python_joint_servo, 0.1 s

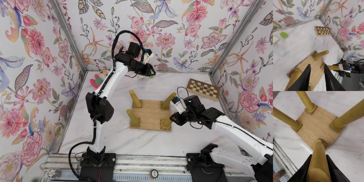R joints 31 59 41 -39 -11 3, 209 -137 135, 36 45 -82, 56 -80 -20, 35. L joints -26 120 132 -62 34 -4, 418 -8 299, 24 -73 -64, -63 -62 47, 34. Camera -148 75 858, 61 1 -79, 0 -100 -1
right.servo_j([0.535, 1.033, 0.717, -0.676, -0.201, 0.051])
right.gripper.move(0.035)
left.servo_j([-0.455, 2.096, 2.300, -1.085, 0.588, -0.074])
left.gripper.move(0.034)

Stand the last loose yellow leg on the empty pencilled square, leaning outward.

right.servo_j([0.528, 1.032, 0.703, -0.657, -0.210, 0.049])
right.gripper.move(0.024)
